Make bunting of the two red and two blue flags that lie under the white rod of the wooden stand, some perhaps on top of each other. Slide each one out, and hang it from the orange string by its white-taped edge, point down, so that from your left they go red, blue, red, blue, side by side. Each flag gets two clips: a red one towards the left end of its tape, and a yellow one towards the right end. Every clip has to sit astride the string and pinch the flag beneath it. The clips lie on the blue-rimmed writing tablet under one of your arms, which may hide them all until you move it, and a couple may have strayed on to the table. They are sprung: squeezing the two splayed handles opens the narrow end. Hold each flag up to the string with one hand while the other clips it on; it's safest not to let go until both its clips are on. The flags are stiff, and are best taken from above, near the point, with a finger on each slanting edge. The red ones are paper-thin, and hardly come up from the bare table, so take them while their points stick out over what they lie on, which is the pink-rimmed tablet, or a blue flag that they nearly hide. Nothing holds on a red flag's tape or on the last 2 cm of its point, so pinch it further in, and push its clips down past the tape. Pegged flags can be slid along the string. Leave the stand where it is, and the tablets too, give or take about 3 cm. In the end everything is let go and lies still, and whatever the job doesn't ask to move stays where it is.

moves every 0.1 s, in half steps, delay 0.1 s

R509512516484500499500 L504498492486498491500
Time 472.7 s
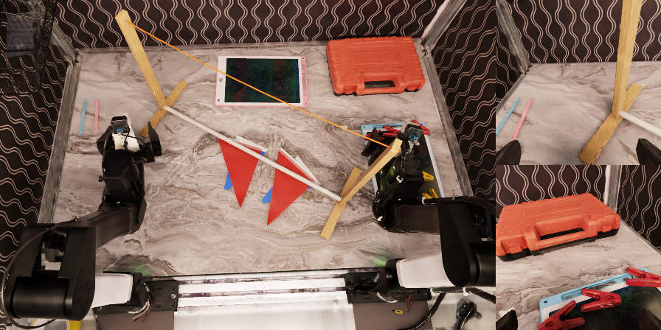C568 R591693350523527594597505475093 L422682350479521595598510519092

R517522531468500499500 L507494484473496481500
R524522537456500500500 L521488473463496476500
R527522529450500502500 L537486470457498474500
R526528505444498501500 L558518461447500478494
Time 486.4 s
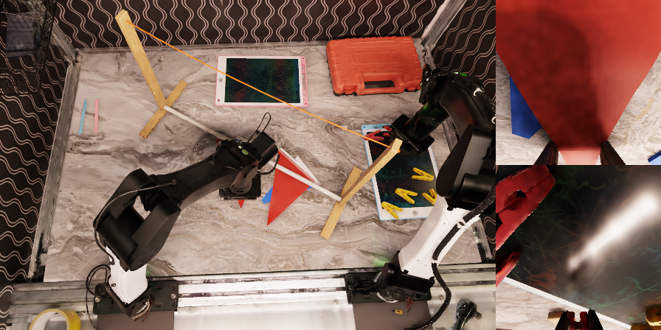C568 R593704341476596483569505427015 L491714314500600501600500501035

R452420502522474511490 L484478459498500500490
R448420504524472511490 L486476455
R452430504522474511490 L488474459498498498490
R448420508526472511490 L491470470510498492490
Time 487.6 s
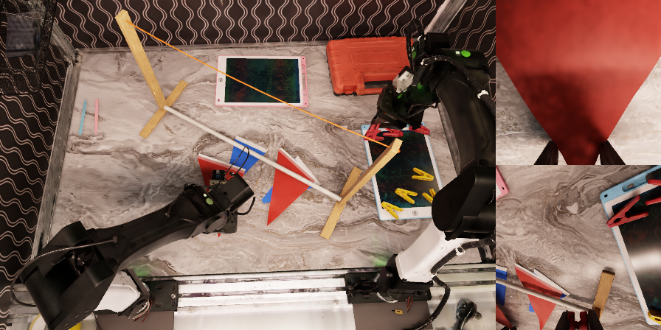C568 R573675349474596510589528465015 L478711295504599516600496495034

R442422507532472511490 L522446547551502474490
R440418507534470512490 L524440555555502472490
R446426510532472511490 L522444553551502474490
R440420507534472512490 L523438557553504474490
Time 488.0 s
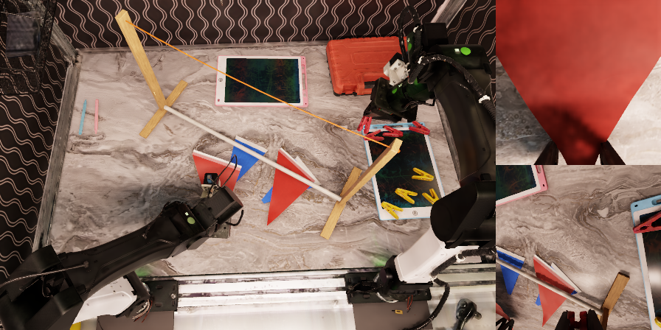C568 R566667350470594518592533480015 L476709296512594532599490493034

R438416509538470512490 L525434563555504472490
R442422509536472510490 L527434561551504474490
R438416509538470512490 L525428565553504472490
R436414509540470512490 L527420571557506473490
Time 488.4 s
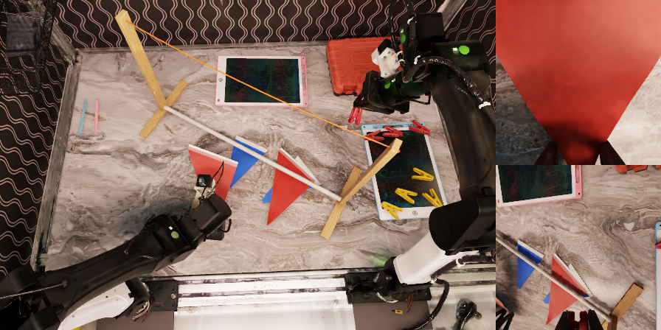C568 R558658351466590526593537497015 L475707299519587546598485488034

R442420509536474512490 L523422567553504472490
R436416507538472512490 L521416573555504472490
R434410509540470512490 L520410579559504471490
R438416507538472512490 L521410575555504472490
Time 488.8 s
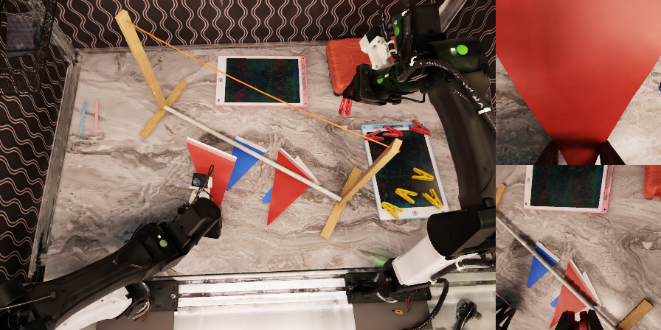C568 R550650352460585534592538512015 L475704304527576559596480481034

R434412505540470512490 L521402577557504471490
R432412503542470512490 L522392581561504469490
R434414503540472512490 L523394575557506469490
R430410503541472514490 L525388577559508469490
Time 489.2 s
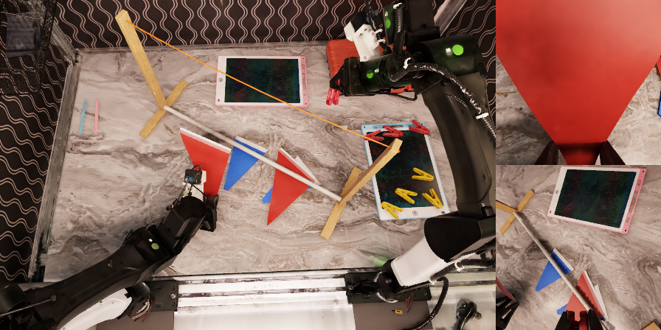C568 R540642353454579540589536529015 L473701310532564570595478477034

R428406503543470514490 L528380583562510467490
R432410503541472514490 L526384579559510469490
R428408501541472514490 L526378581559510469490
R426408503541472516490 L526368585564512467490
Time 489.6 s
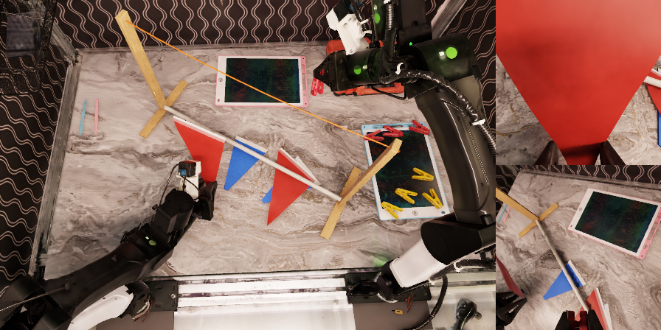C568 R531633354447571546583533544015 L472697319537550578593475472034

R428416503539472514490 L526366583563512469490
R424420505539472514490 L526364581563512471490
R444444507530478511490 L527370561557510475490
R438446509530478511490 L527364567557510475490
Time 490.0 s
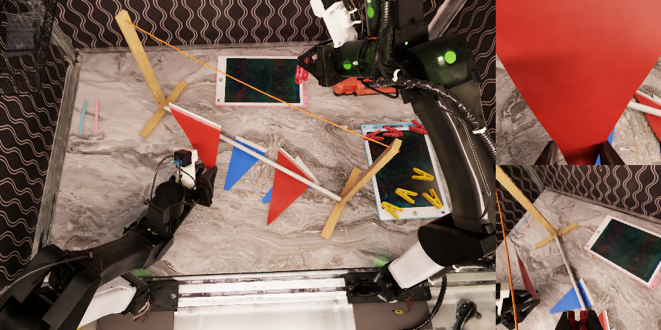C568 R521622353439561550576528558015 L473693328542536583590473466034

R438448509530478511490 L527360569557508475490
R424436507536476512490 L526364579557506475490
R416428504539474514490 L529370577555506476490
R418426504539474514490 L527374571553506478490
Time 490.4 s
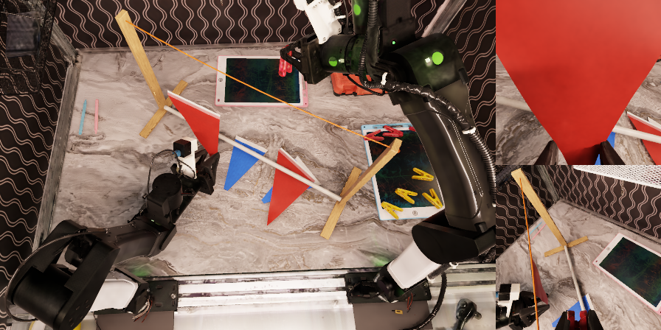C568 R512617353433554551570523568015 L475688335546524585587471461034

R418428506541476516490 L527378567549506480490
R416428504541478516490 L529384563545504482490
R418432502539478514490 L529392559541504484490
R414430504541480516490 L529400561539504486490
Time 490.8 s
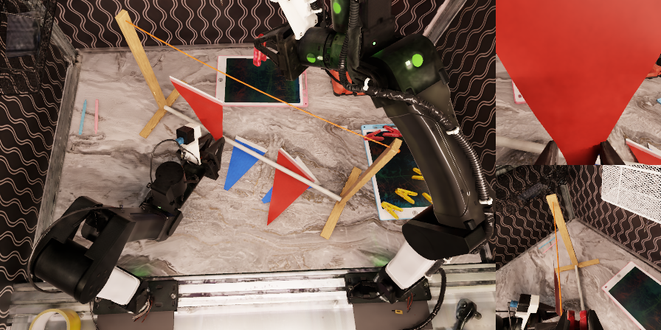C568 R500609352425543550561515578015 L478683344549514586585471457034

R414434506543482516490 L531406563537502488490
R432450507535486514490 L526410555533502487490
R437464513529488513490 L516414537531502489490
R439476521526492511490 L509418522529502489490
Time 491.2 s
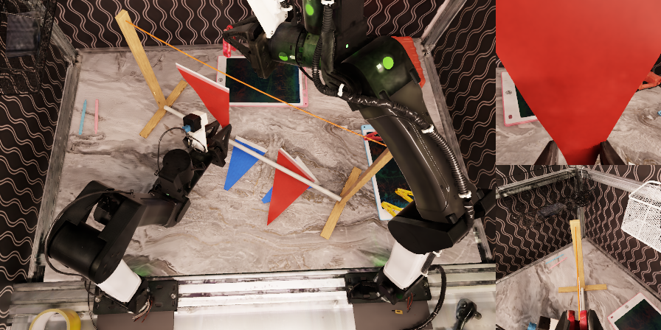C568 R488604351419532548553507585015 L482681351550510586584471455034

R439492527522494511490 L505426516526500491490
R437506531518494509490 L505426516526500491490
R445512532514496507490 L505426518526500491490
R453514532512498507490 L505426518526500491490
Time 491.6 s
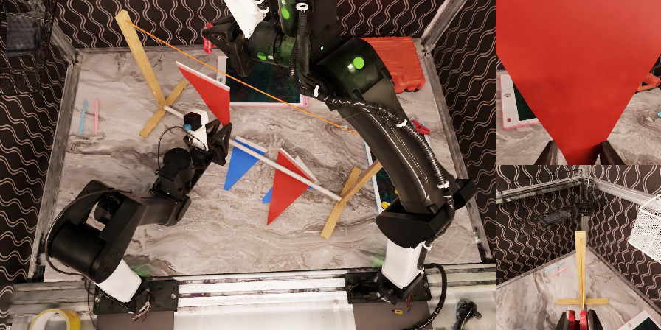C568 R478607355417528548551503586015 L482680351550508586584472454034

R459508526512498507490 L503432514524500491490
R471490515512498509490 L502448508520500493490
R475484511512498509490 L500468502512500495490
R477484511512498509490 L500482502506500496490
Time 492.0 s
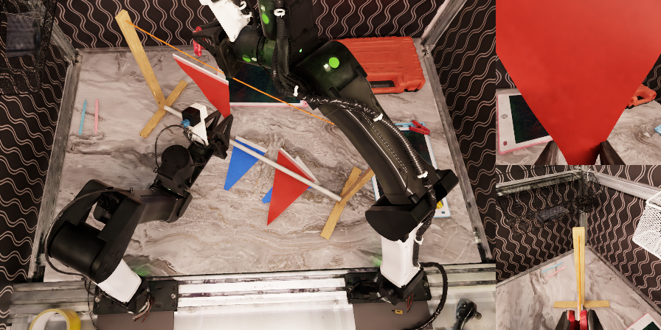C568 R475612358417529548551503586015 L483673353550499587583473452034

R475488513510496508490 L500492502
R475492513510496506490
R475492513510496506490
R475492511510496506490
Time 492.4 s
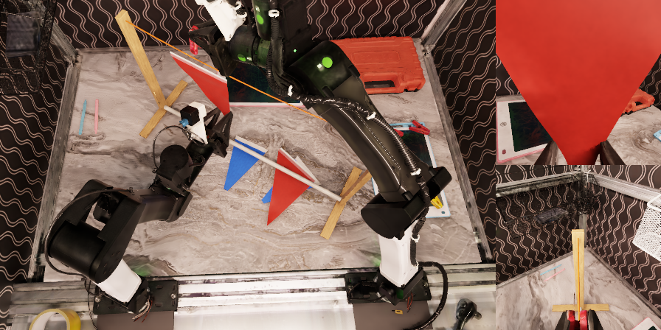C568 R472613359417528548551502586015 L483671353550496587583473451034

R478490509510496508490
R482486507510498508490
R486484505510498506490
R486488505508498506490
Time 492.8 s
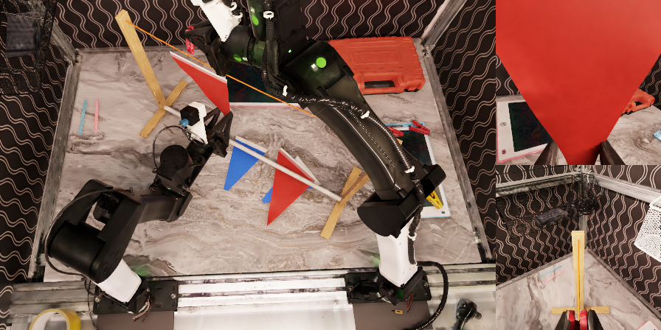C568 R471613360417527549551502586015 L483671353550496587583473451034

R488490503506496506490
R488490503506496506490
R488488503506496506490
R490492504506498504490
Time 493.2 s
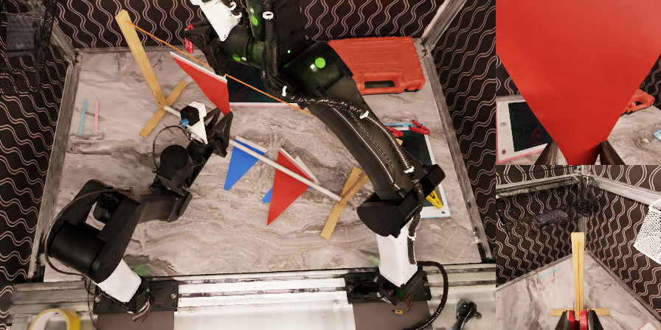C568 R470613360417526549551501586015 L483671353550496587583473451034

R494492502
R496492500
R498492498
R500496498
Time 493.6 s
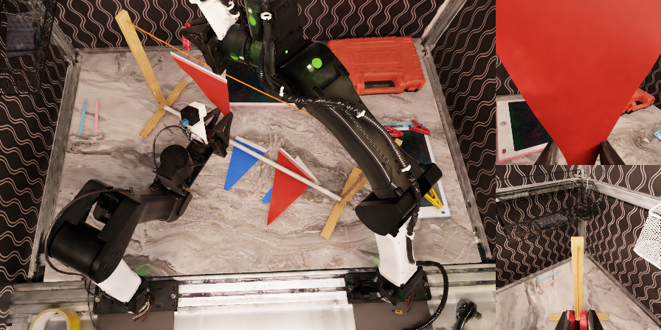C568 R469612361416524549551501586015 L483671353550497587583473451034

hold
hold
hold
hold
R496506500 L498490502498502504505
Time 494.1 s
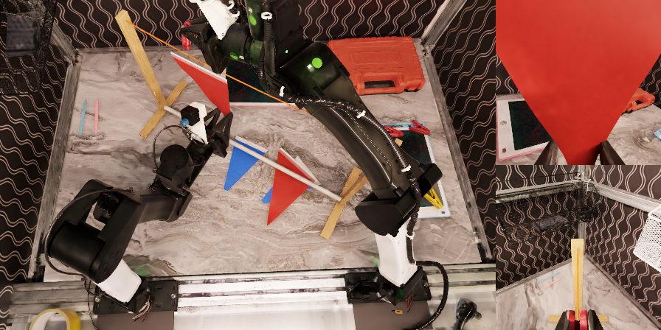C568 R469612361416523549551500586015 L483671353550497587583473451034

R494510502 L498482504496502506500
R490516504 L498478504498502506500
R486524507 L498474500
R481536511 L500486498
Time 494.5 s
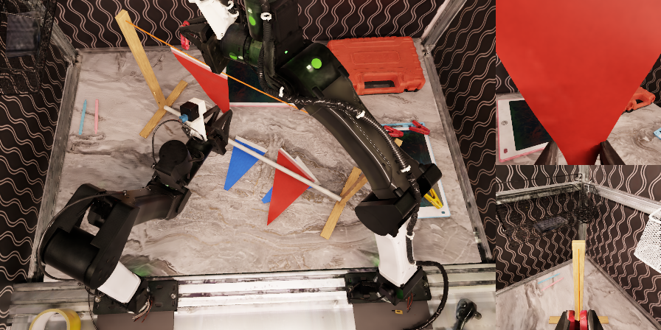C568 R469611361416522549550500586015 L483669354551499586583473451034

R479548515 L500494498
R477554517 L498492498
R477554519 L498488498
R485540515 L498484498
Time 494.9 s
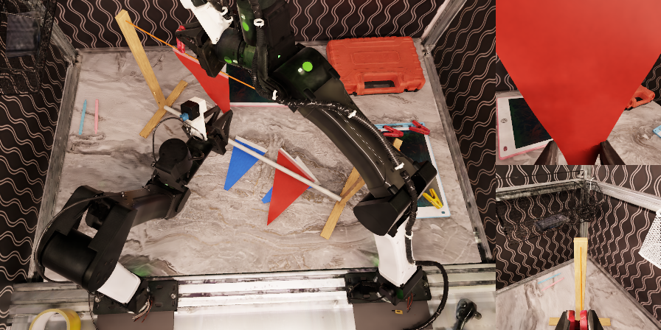C568 R466616362415523548550500587015 L483670354551502586583473451034

R487534513 L498484498
R489530512 L498484498
R491526512 L498490498
R492530510 L500496500
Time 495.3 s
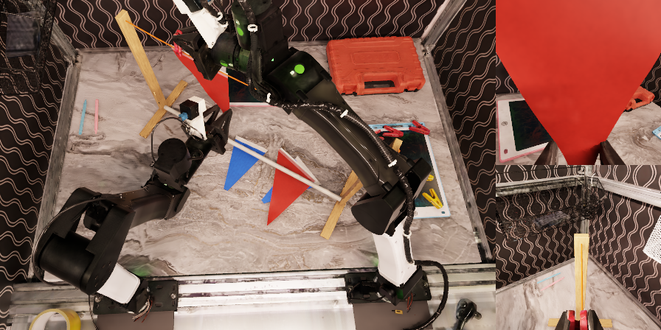C568 R464619363415522548549500587015 L483668354551500586583474451034

R494532510
R494534510
R496534510
R496530508
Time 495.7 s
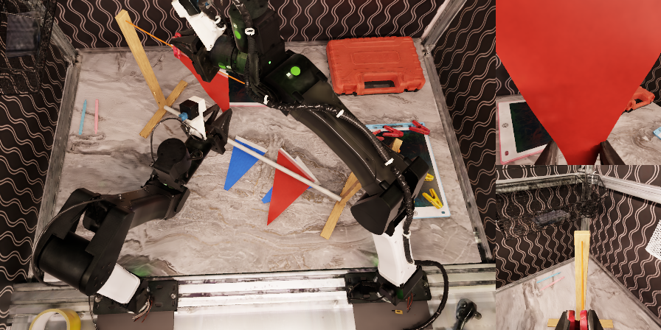C568 R463621363415522548549500587015 L483668354551500586583475451034

R496530508
R498524506
R500516506
R500512504
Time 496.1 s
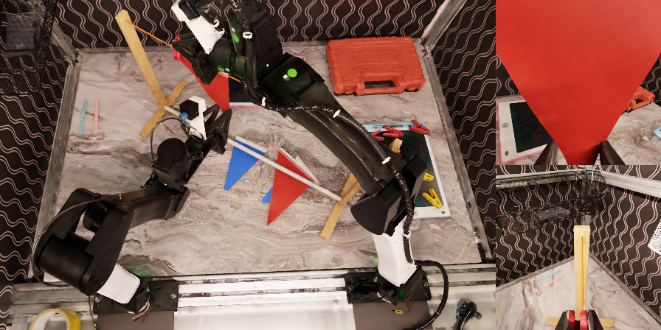C568 R462623364415523548549500587015 L483668354551500586583475451034

R500514504
R500516504
R500516504
R502514504
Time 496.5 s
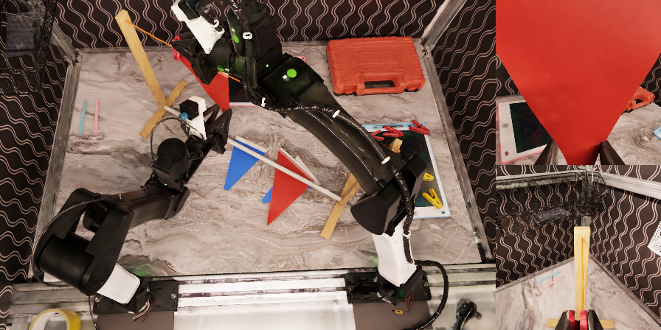C568 R462624364415522548549500587015 L483668354551500586583475451034

R502508502
R500506500
R500506500
R500504500
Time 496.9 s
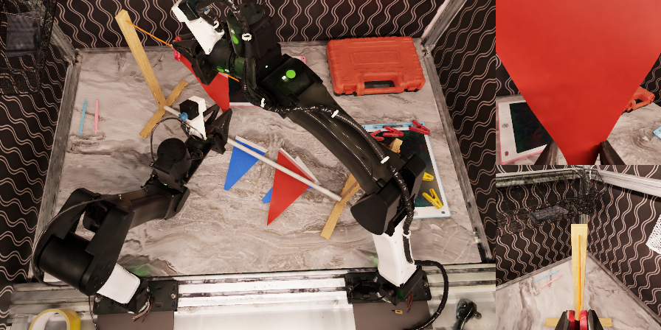C568 R462624364416523549550500586015 L483668354551500586583475451034

R500504498
R500504498
R500504500
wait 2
R500506500
R500508500
R500508500
R500506498
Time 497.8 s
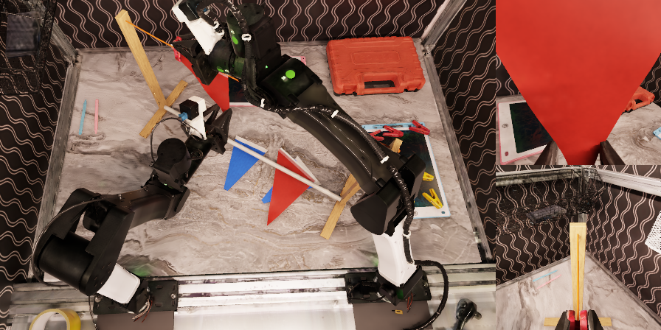C568 R463625365416523550551499586015 L483668354551500586583475451034

R500508498
R500508498
R502508498
R502508498
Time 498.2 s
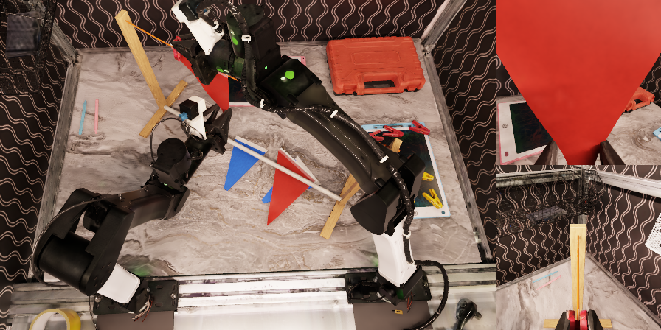C568 R462625365416522550551499586015 L483668354551500586583475451034

R502506496
R502508496
R502508498
R502506498
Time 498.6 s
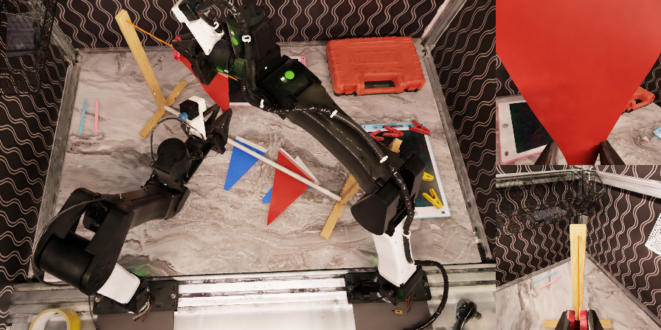C568 R462625365416522550551499586015 L483668354551500586583475451034

R502506498
R502506496
R502506496
R502500498
R502494498
R502492498498500498514
R500494500498498500506
R498494502
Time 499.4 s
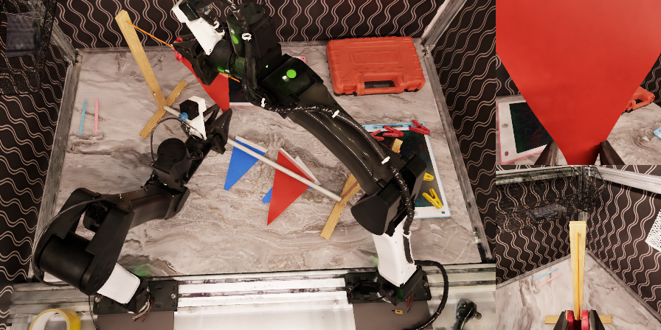C568 R463625364417525549551500586021 L483668354551500586583475451034

R496486504504500504500
R496484504506500504500
R496484506506498504500
R496484504506498504500
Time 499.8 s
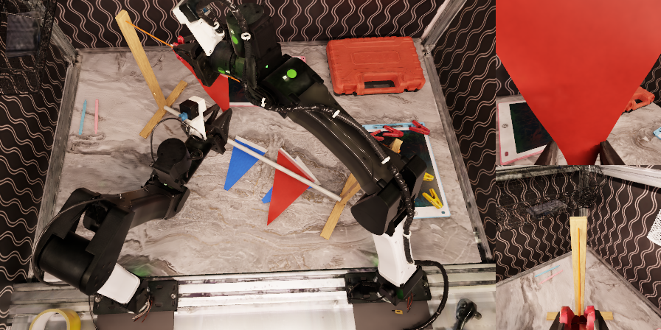C568 R463626364417526549551501586021 L483668354551500586583475451034

R496486506506498504521
R494486506506498506521
R496484506508500506511
R498480506508500506500
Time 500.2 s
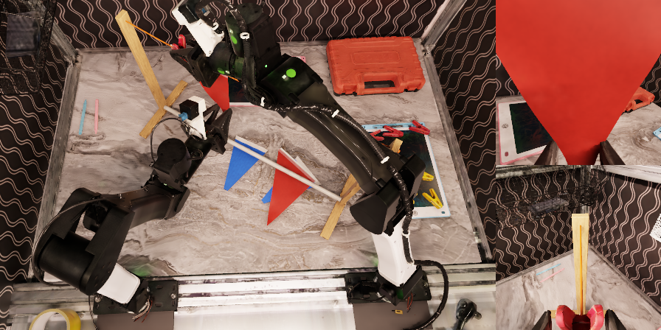C568 R463627364416528548550502587041 L483668354551500586583475451034

R498476506508502506500
R500480504506502504500
R500484502506500504500
R502492504
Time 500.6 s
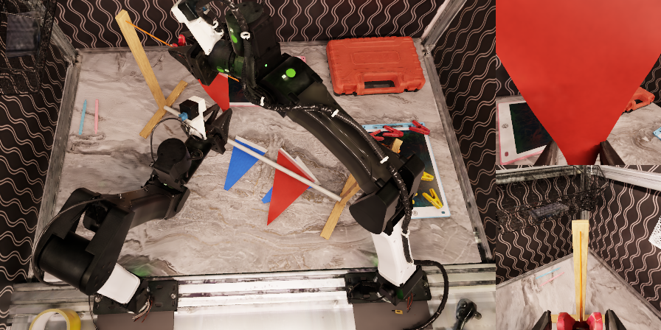C568 R462625364416524548550501587041 L483668354551500586583475451034

hold
R500504498
R500506498
R500508498
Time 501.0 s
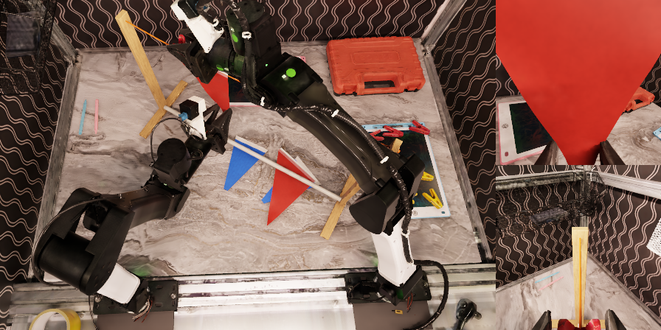C568 R462623364415522549550500587041 L483668354551500586583475451034

R502508500
R502508500
R502504500
hold
hold
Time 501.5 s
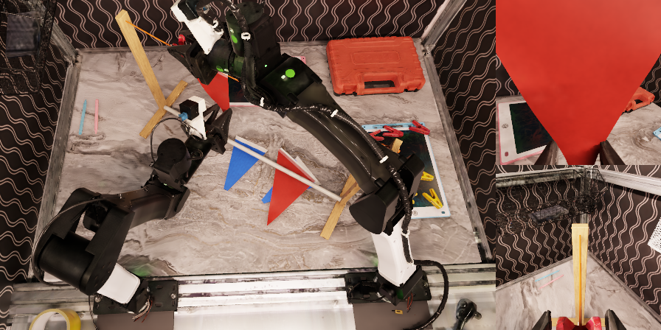C568 R462625364416523548550500587041 L483668354551500586583475451034

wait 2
R522480491498500498500
R545460482498500496500
R561446475498500494500
R585440478498502490500
R601442481501500486500
R595456484499500484500
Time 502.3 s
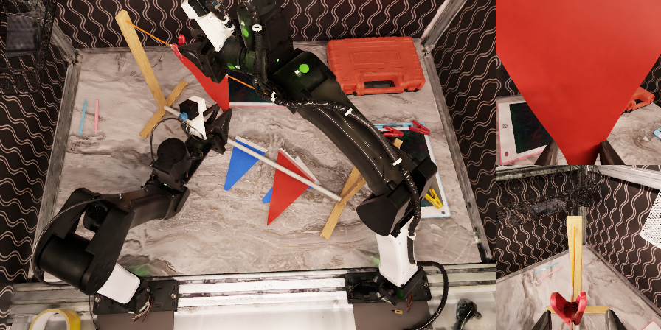C568 R471621363418529548551500586041 L483668354551500586583475451034

R593482488497498480500 L496500502
R589502488495498478500 L492500504
R593514486493496474500 L488500505
R575508483495496480500 L488500505
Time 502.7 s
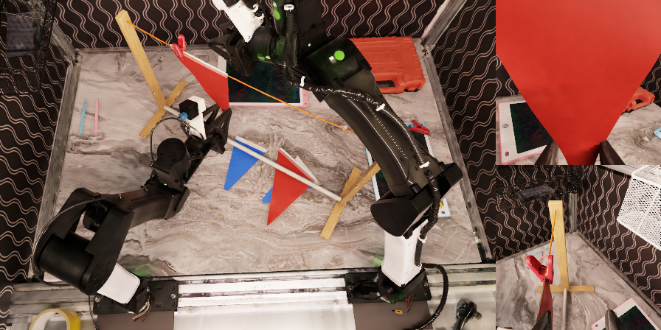C568 R484622365421538549552498585041 L483668354551500586583475451034

R573512481495496480500 L486500507
R575516479493496480500 L486500507
R585520478491496476500 L484500509
R573514479493498480500 L488500507
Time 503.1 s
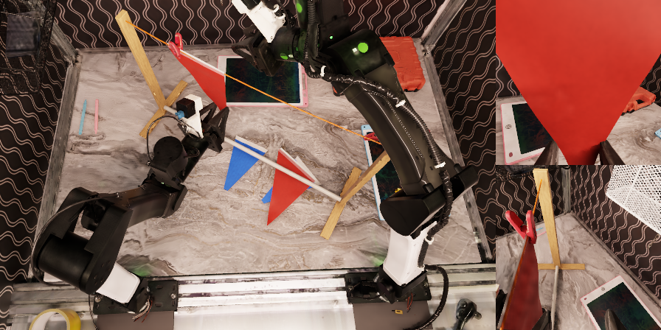C568 R495626366426547548552495585041 L481668355551500586583475451034

R573518477493498480500 L488500507
R575518471493496480500 L488500507500500502500
R585522470491496478500 L486500509
R573514475493496482500 L488500507
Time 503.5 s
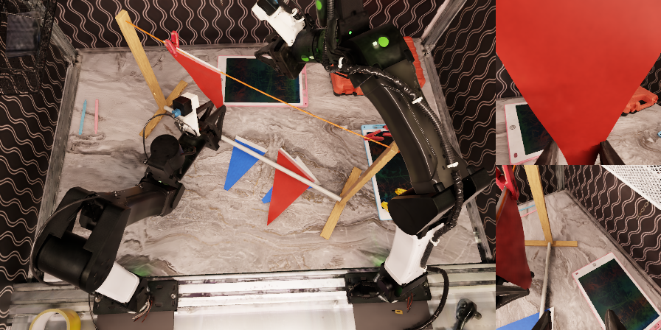C568 R506631366432557546552493585041 L479668356551500586584475451034

R571518473493496482500 L490500506
R570526467491496480500 L490502506
R580532464489496477500 L488500507
R567520469491496482500 L490502508
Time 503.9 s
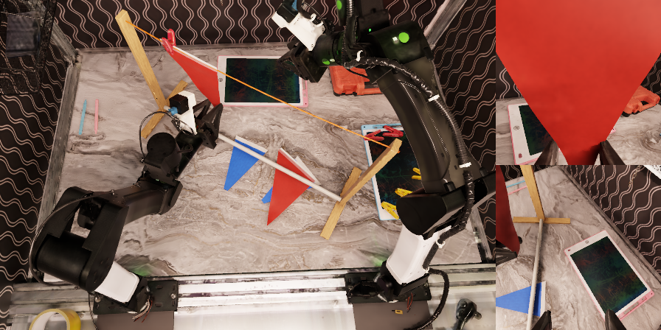C568 R517636365439566544552492585041 L477667357550500586584475451034

R568522467491496482500 L490502506
R570528465491496480500 L490502506502500502500
R582534462489496475500 L488502507
R570524467491498480500 L488502507
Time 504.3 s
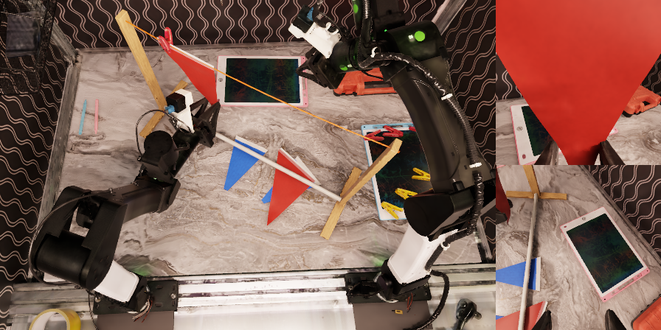C568 R529643363446574540551491585041 L475667358550500586584475451034

R568524467491498478500 L486500507
R570532461489496475500 L486500507
R580540458487496471500 L484500507
R570530463489498477500 L488500507
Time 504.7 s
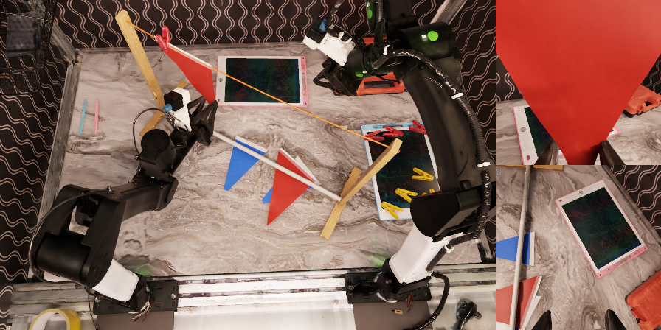C568 R540649361454581536550490586041 L474667359550499586584476451034

R568528461489498475500 L488500507
R570532459489496475500 L486500507
R580538454485496471500 L486500507
R568528459487496477500 L488500505
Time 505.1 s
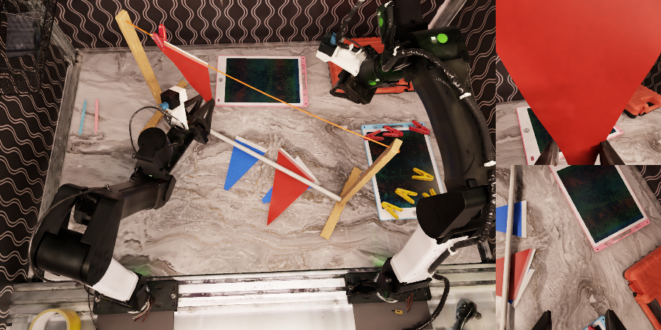C568 R550655358463587532549489587041 L472667360550499586584476451034

R566528459487496475505 L488500507500502502500
R566534455487494475505 L488500507
R576542449483494471500 L488500507
R564530455487494477500 L492502504
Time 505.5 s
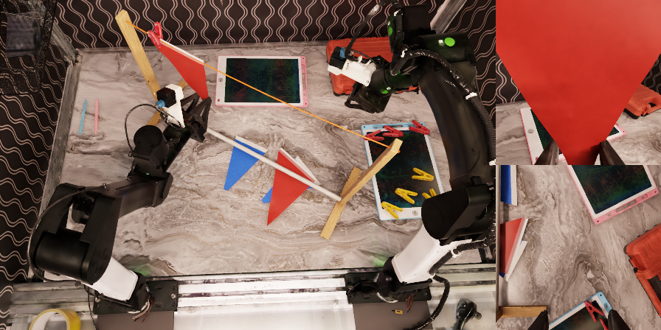C568 R558661355472592527547489588046 L470667361550499587584476451034

R566528457487494475500 L494502504
R568530453485492475500 L492502506
R576536447483492471500 L490502508
R562526453485494477500 L492502506
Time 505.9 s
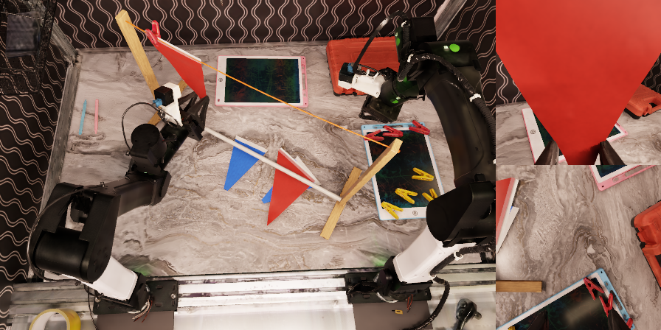C568 R569669351483596520544489589046 L469667362550499586584476451034

R562528451483494475500 L496502502
R566528451483492475500
R577536445481492471500
R562526455485494477500
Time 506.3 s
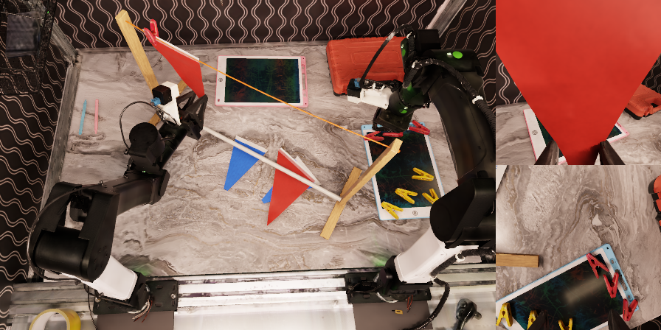C568 R579676346494599512541491591046 L468667363550499586584476451034

R562524457485492475500
R566524457485492475500
R576532449483492471500
R562522455485492477500
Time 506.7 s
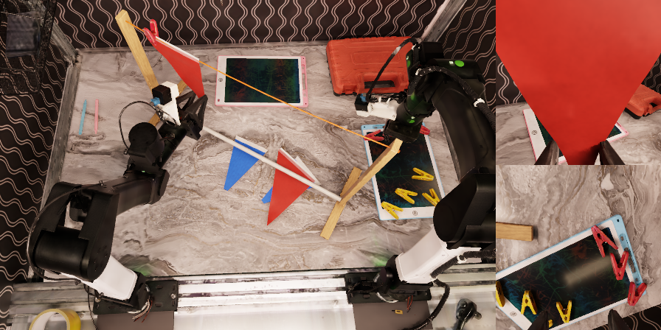C568 R587682343503600507538492592046 L468667363551499586584476451034

R562520455485492475500
R566520457485492475500
R576528447481492471500
R562520455483492477500
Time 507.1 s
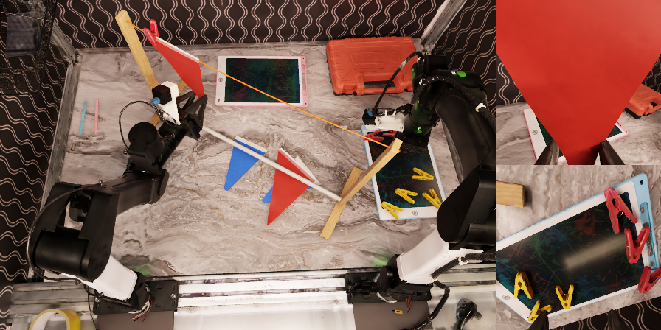C568 R596688338513599501535494593046 L468667363551500586584476451034

R558518457485492477500
R554516462485492479500
R554518458485494479500
R548514462485496481500
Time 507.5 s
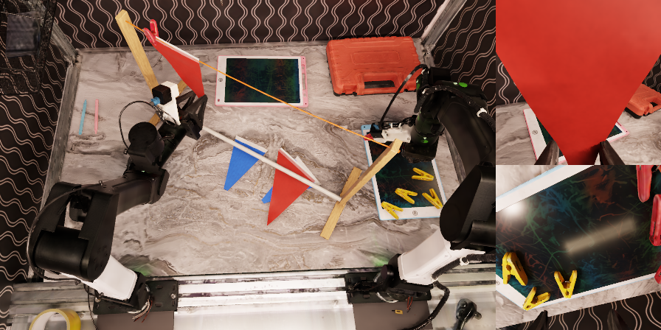C568 R605694334524597495533496594046 L468667363551500586584476451034

R536508468487496485500
R525508473488496489500
R519512473488496493500
R515514473488498493500
